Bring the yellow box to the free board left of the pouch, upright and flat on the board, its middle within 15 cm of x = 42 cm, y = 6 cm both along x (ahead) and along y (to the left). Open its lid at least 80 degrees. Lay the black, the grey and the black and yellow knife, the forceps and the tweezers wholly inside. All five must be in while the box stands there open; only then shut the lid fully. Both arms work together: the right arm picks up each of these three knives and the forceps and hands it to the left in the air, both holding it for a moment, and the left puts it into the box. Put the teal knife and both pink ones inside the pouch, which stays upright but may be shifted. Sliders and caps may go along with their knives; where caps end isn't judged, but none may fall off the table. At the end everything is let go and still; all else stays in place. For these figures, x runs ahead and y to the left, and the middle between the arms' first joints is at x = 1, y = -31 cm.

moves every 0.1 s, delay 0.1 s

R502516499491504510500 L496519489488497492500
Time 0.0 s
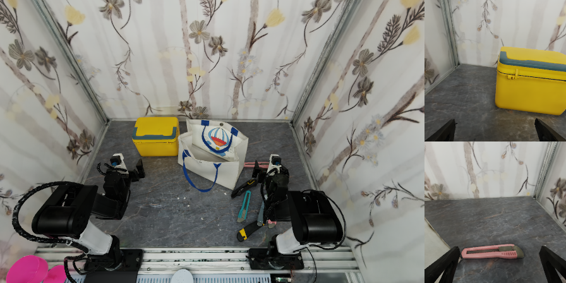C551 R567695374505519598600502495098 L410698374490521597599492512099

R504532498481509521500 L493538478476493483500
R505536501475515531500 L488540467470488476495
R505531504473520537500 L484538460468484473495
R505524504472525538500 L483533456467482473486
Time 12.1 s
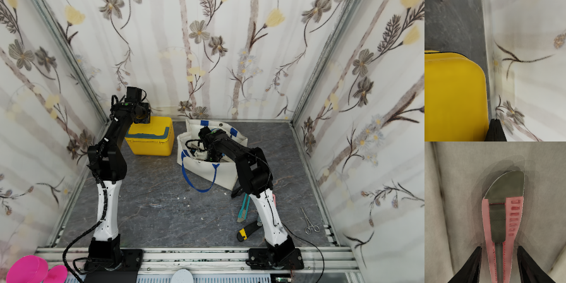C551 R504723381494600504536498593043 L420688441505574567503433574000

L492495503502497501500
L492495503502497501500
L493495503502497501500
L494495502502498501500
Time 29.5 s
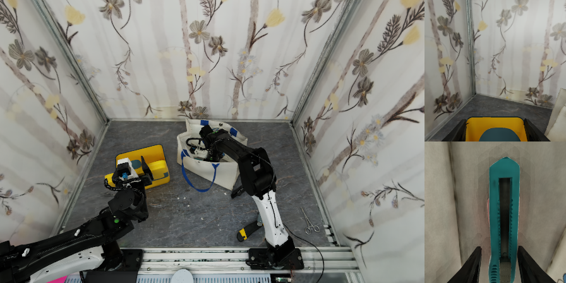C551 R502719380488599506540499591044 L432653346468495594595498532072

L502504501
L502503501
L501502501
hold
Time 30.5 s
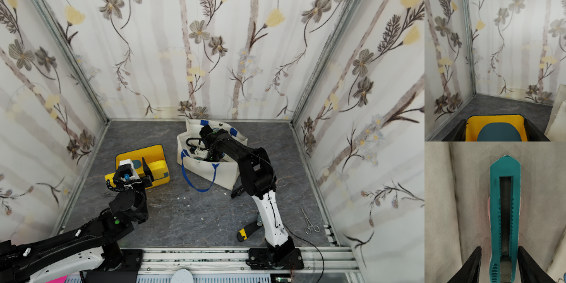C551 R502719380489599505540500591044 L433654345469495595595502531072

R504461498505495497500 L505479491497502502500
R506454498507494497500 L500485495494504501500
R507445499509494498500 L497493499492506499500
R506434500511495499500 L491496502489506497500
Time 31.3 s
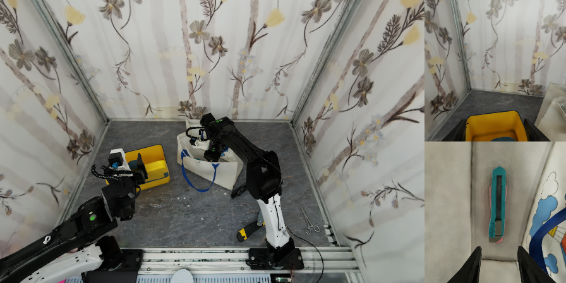C551 R505695379489599512536492593044 L429644346478512597598499522072

R521422488508507506500 L466513499468499472500
R529416484508512510500 L463518499467493466493
R537412483508516514500 L465526499466490462493
R549420478506518516500 L469535499468487461490
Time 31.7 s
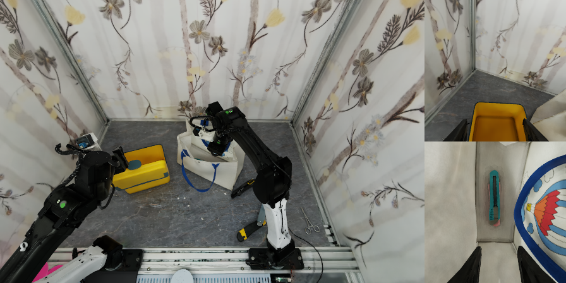C551 R510677376485597518542490590044 L415643348475538589592481534067

R556430474505519517500 L472538499471484460494
R564456467502518513500 L476541498474482461491
R569480462498516509500 L476540498476480462494
R568506460494514505500 L479546496477479463492
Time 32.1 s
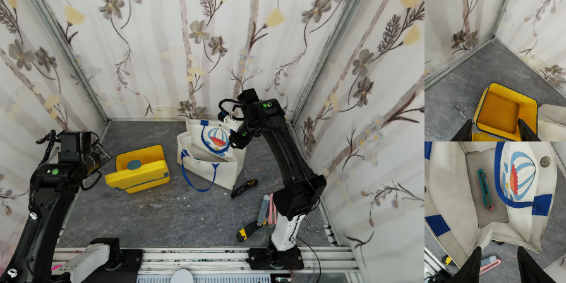C551 R533657368476593527564494577044 L399658351480575563568464564054

R566521462493512502500 L480547495478478465494
R562532462492510499500 L484556492477478467491
R559535465494508498500 L486562491476478469494
R558536467496508497500 L489568488474478471492
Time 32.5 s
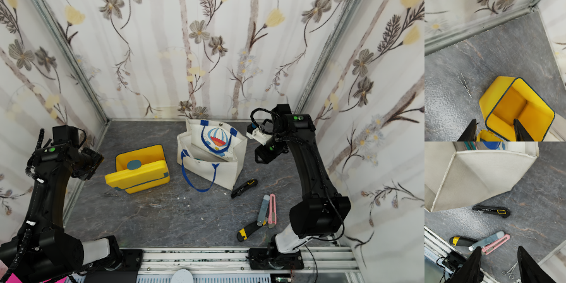C551 R556668355480597516577505564044 L391676351496593538537466587043

R558538468497508496500 L491575485472479472494
R559539469498508494500 L496573482472482475494
R561540469499508492500 L499567482474485479500
R563541468499508489500 L501549486480489485500
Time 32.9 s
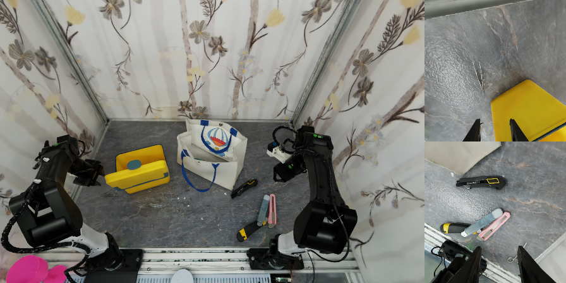C551 R575683343483598509585510551044 L387701347517598511514487598035

R565542467499508488500 L502536488484492490500
R565543466499508487500 L501518491490495494500
R566543465499509486500 L501507492493496497500
R561541465498508486500 L501501492495497498500
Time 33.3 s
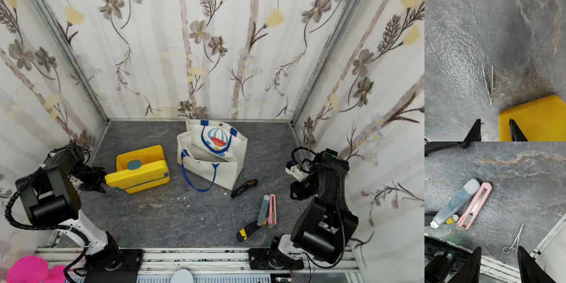C551 R592697331489599506592508538044 L387710346524597502510496599035

R556538466497508487500 L501500492495497498500
R540531471496506491500 L501500492495497498500
R527526474495506495500 L501500492495497498500
R515514485497502497500 L501500492495497499500
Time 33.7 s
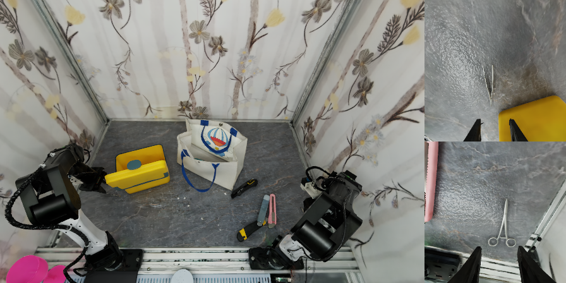C551 R608710319497600502597503524044 L387710346525597501509496600035

R508507492498500497500 L501499493496498499500
R504502496499499497500 L501499495497499499500
R502502496 L500499497
R501502495
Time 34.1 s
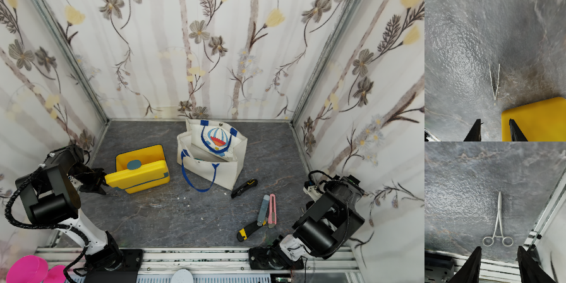C551 R610711318498600502597502523044 L388710344526596499507500600035

R501502495 L499498501
R501500496 L498498502
R501499497 L499499502
R501499498
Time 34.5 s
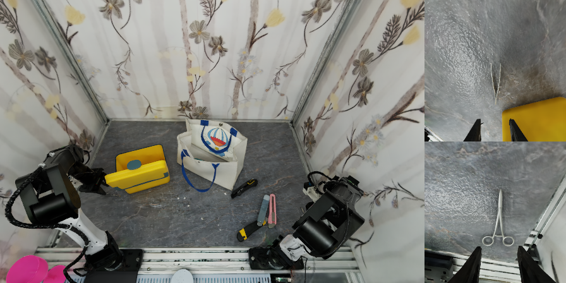C551 R610712317499600500597501524044 L388710345526596498507500600035

hold
R501498500
R501498501
hold
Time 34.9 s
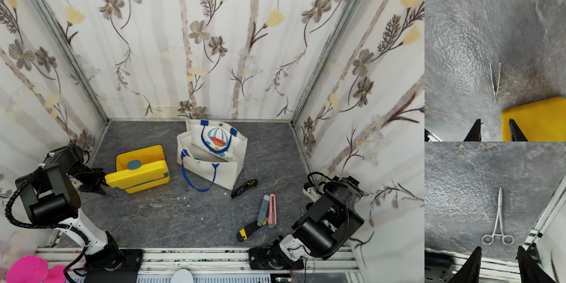C551 R610712317499600500597501524044 L388710345526596498507500600035

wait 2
L502509504503500502500
L503519508505500503500
L504528506504500502500
L505532504
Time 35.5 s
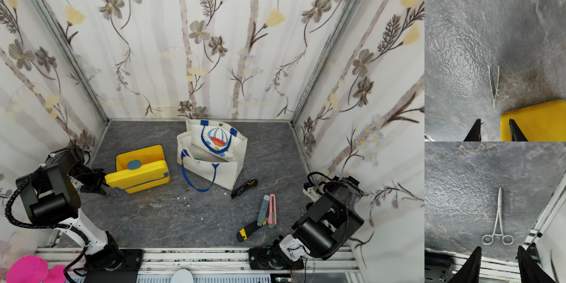C551 R610712317499600500597501524044 L388712345526597500506499600035

L505528503502501501500
L505525501501501501500
L504519502
L504516501501501500500
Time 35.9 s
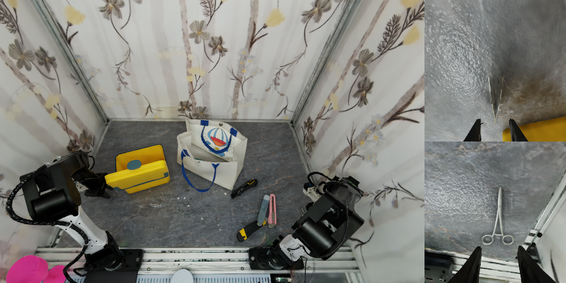C551 R610712317499600500597501524044 L389720345526597500506499600035

L504514500
L505513499
L505513498499501500500
L506512497
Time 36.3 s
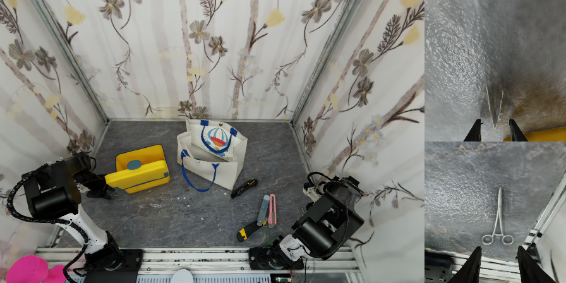C551 R610712317499600500597501524044 L389723345526597500506498600035

L506510497
L505507497
L504506498500501500465
L505506498500501500465
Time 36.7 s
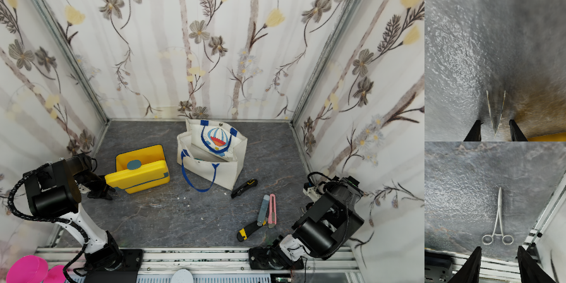C551 R610712317499600500597501524044 L389725345526597500506499600024

L505506497499501500488
L505506497499501500493
L504506497499501500493
L504505497499501500493
L507493492497501499493
L509481487495501498493
L507471492497501499493
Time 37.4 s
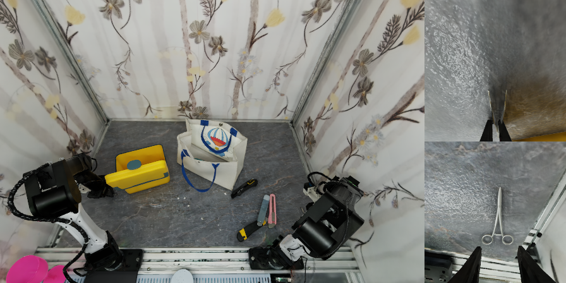C551 R610712317499600500597501524044 L390724344527596498506500600008

L501462500501501501493
L497466507504500502493
L497475506504500502493
L500486500
